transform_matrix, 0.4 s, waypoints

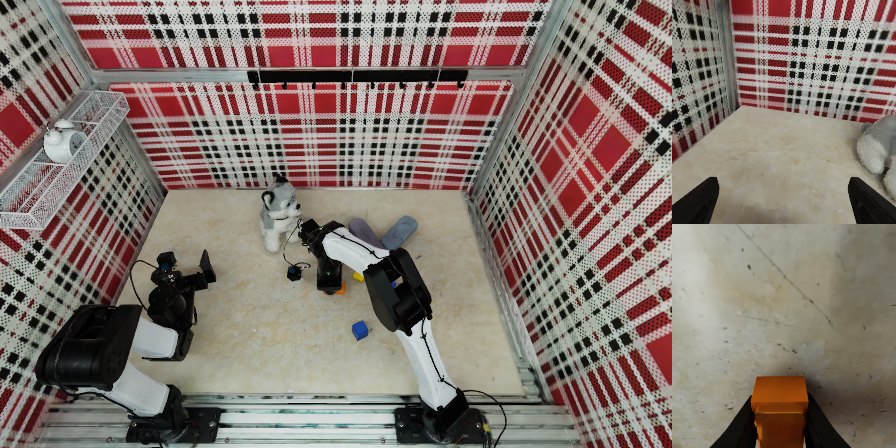R 350 -50 18, 0 -2 -100, 100 0 0, 30. L 370 333 141, 98 18 -3, 18 -98 6, 95. Camera -119 -73 887, 63 1 -78, 0 -100 -1
right matrix: 0.004 1.000 -0.002 0.350 1.000 -0.004 -0.018 -0.050 -0.018 -0.002 -1.000 0.018; gripper: 0.030
left matrix: 0.018 0.184 0.983 0.370 0.066 -0.981 0.183 0.333 0.998 0.062 -0.029 0.141; gripper: 0.095

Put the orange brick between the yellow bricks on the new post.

right matrix: 0.002 1.000 0.000 0.350 1.000 -0.002 -0.011 -0.051 -0.011 0.000 -1.000 0.039; gripper: 0.000
left matrix: 0.017 0.183 0.983 0.370 0.066 -0.981 0.182 0.333 0.998 0.062 -0.029 0.141
